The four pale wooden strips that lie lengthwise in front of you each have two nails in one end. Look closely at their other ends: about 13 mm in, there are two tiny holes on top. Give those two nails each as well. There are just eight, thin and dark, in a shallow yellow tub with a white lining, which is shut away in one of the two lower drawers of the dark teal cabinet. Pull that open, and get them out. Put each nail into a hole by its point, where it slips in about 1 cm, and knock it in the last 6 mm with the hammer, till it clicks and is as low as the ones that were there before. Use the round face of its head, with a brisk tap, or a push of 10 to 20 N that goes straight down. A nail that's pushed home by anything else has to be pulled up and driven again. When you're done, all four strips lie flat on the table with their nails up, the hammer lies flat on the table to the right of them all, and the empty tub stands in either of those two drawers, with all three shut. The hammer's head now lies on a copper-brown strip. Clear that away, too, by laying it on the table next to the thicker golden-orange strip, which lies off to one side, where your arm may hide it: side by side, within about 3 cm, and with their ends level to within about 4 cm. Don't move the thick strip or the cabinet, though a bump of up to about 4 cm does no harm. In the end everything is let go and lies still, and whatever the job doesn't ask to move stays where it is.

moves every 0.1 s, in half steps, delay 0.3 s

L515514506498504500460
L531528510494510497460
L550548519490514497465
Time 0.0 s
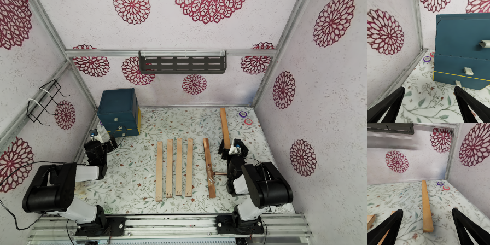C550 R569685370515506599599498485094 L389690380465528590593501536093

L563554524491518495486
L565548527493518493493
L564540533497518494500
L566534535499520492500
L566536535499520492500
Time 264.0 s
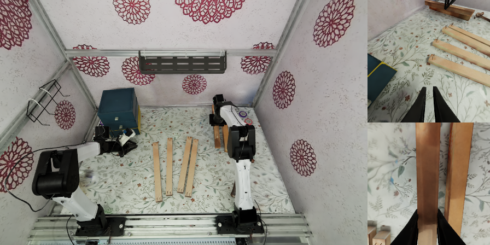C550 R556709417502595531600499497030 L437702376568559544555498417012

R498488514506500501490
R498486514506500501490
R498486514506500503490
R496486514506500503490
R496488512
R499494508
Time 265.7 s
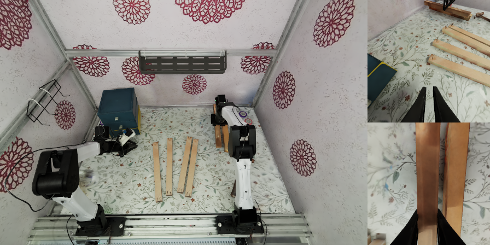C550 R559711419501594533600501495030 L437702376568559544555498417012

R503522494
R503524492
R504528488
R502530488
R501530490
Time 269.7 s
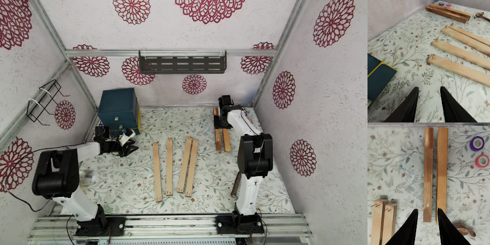C550 R558689400503590543600498497038 L437702376568559544555498417040

R491456489514504502500
R489454490514504502500
R489452490514504504500
R491452491514504504500
R493456493514504504500
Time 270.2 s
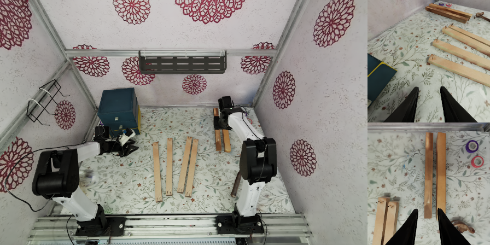C550 R557687397503589546600498497038 L437702376568559544555498417040

R492462497512504504500
R492464501510504503500
R492468503510502503500
R494468501510502503500
R494468501510502503500
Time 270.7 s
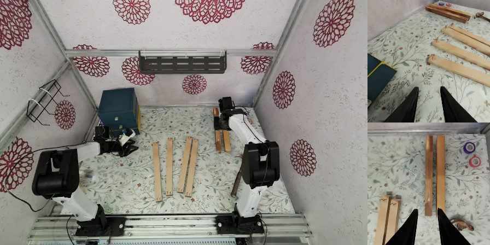C550 R557685395503588548600499497038 L437702376568559544555498417040

R494470501508502501500
R496480501
R498492502
R502496502
R502498502
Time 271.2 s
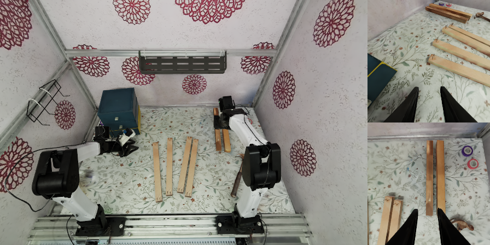C550 R556681395502586551600499496038 L437702376568559544555498417040

R502498502
hold
hold
hold
hold
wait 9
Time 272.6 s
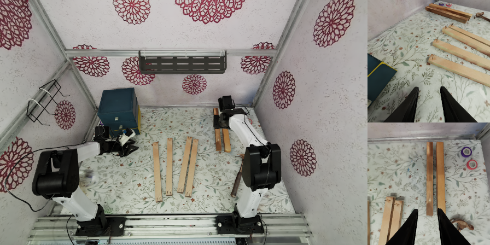C550 R556681395503586552600499496038 L437702376568559544555498417040

R487516490496500501500
R474534480492502501500
R460554466486502502500
R449576455480502501500
R454582452478504501500
R456586450478504501500
R458590450478506501500
R460594450476506501500
R464600455478506499500
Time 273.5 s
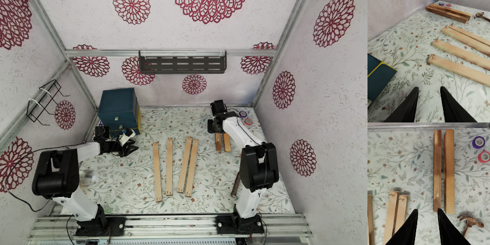C550 R548687391501588547600500497038 L437702376568559544555498417040

R469604460478506499500
R478604465482506498500
R486598472484506498500
R495594479490504499500
R498594486492504499500
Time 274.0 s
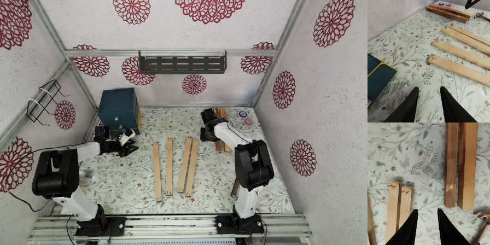C550 R539699384501592538600501496038 L437702376568559544555498417040

R496586487492502497500
R489578489492502497500
R479558487494502497500
R476546483494502497500
R474538480492502497500
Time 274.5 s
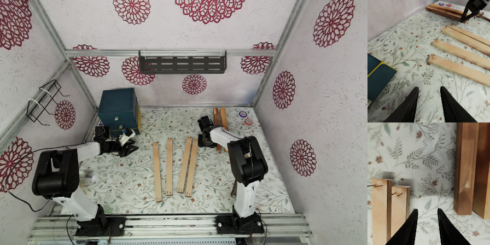C550 R537712382501593536600501494038 L437702376568559544555498417040

R474536480490502497500
R474534482490502497500
R471528488493504495500
R471526488492502497500
R474526484490502497500
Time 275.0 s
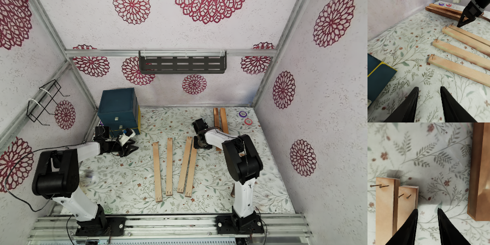C550 R531715382501593536600501495038 L437702376568559544555498417040

R480528481488502496500
R488530480488502496500
R490530481489502494500
R488530480489502494500
R485530480488502496500
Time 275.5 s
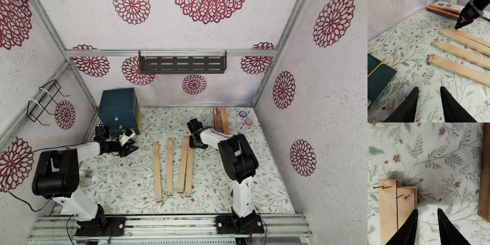C550 R525715383501593538600502495038 L437702376568559544555498417040

R485530480488500496500
R491532479488500496500
R497532477488500496500
R501532478488500496500
R501532478488500496500
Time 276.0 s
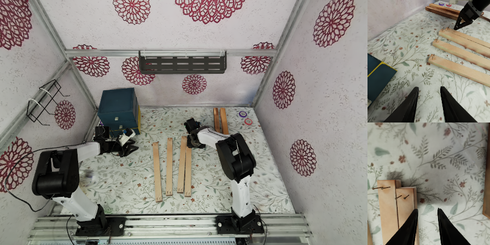C550 R522715384501593538600501494038 L437702376568559544555498417040

R501532478488500496500
R501532478488500496500
R501532478488500496500
R501530480488498496500
R500514486492500499500
R501502494
R500496498
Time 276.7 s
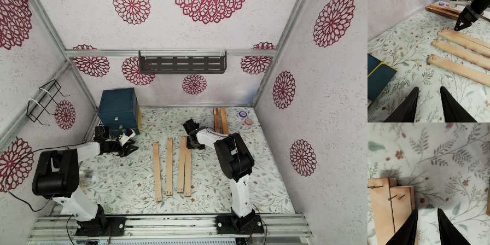C550 R522718382503594535600500493038 L437702376568559544555498417040

hold
hold
R500496502
R500496502
R500496502
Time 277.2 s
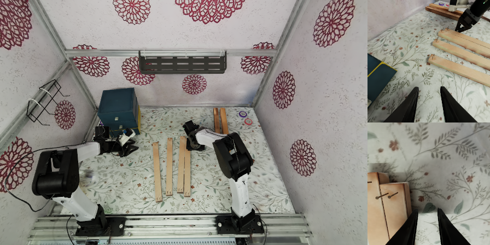C550 R522719381503595532600499493038 L437702376568559544555498417040

R500496502
R500496502
R500496502
R500496502
R500496502
R500496502
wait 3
R512482500
R522466499
R533448496502498500500
R541436495
R546420488506496497500
R548412476507494495500
R547402466507492493500
R549398462509492493500
R547414464507492493500
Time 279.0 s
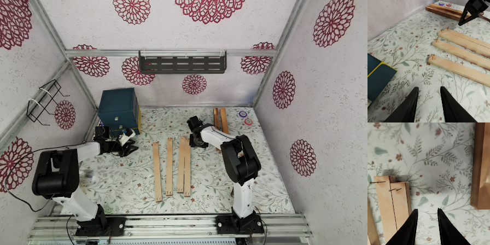C550 R526708381501594535600502493038 L437702376568559544555498417040

R545432468503494490500
R533470476499496490500
R524494485495496491500
R519502494497498492500
R516500498499498494500
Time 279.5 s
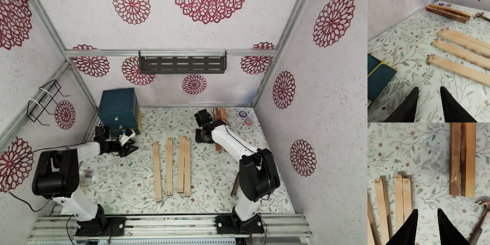C550 R532688376499590543600503496038 L437702376568559544555498417040

R512500500
R512498502
R510498501
R508498501
R506498501
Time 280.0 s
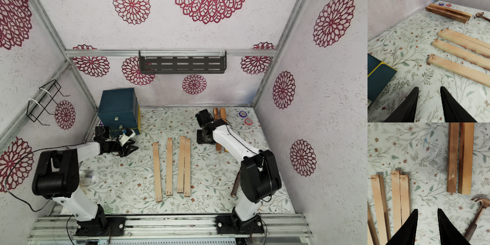C550 R534688374500591540600501497038 L437702376568559544555498417040

R504498501
hold
hold
hold
hold
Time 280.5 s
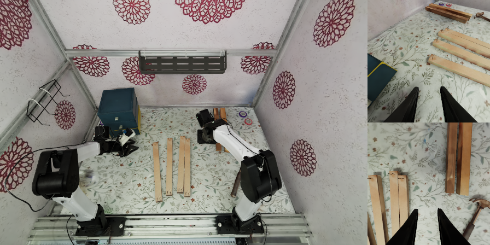C550 R535688375501591541600500498038 L437702376568559544555498417040

hold
hold
hold
hold
hold
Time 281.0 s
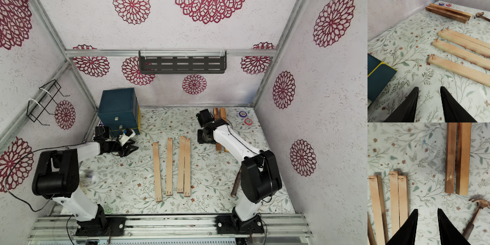C550 R535687375501591541600500498038 L437702376568559544555498417040

hold
hold
hold
hold
hold
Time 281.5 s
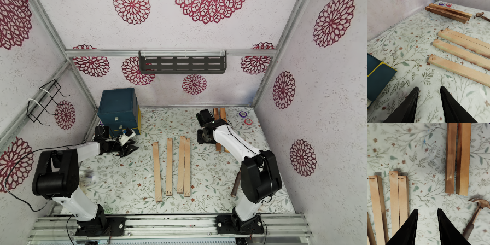C550 R535687375501591541600500498038 L437702376568559544555498417040

hold
hold
hold
hold
hold
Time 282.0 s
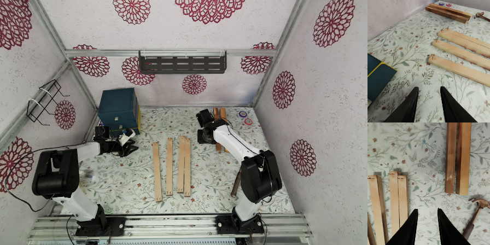C550 R535688375501591541600500498038 L437702376568559544555498417040

done
